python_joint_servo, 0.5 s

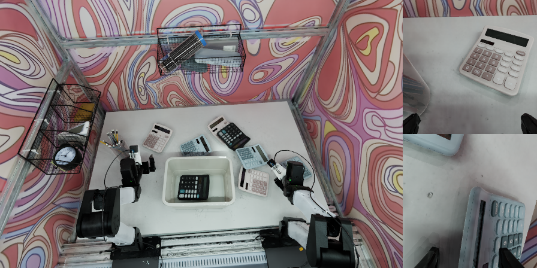R joints -11 64 16 -2 8 -50, 260 -374 37, 60 -26 -75, 40 -72 57, 53. L joints 0 89 21 42 1 2, 382 304 79, 90 0 -44, -1 -100 -2, 95. Camera -128 24 997, 56 -2 -83, -6 -100 -2
right.servo_j([-0.185, 1.116, 0.280, -0.034, 0.140, -0.875])
right.gripper.move(0.053)
left.servo_j([0.007, 1.551, 0.374, 0.737, 0.017, 0.039])
left.gripper.move(0.095)

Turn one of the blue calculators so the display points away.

right.servo_j([-0.185, 1.123, 0.277, -0.026, 0.128, -0.887])
right.gripper.move(0.000)
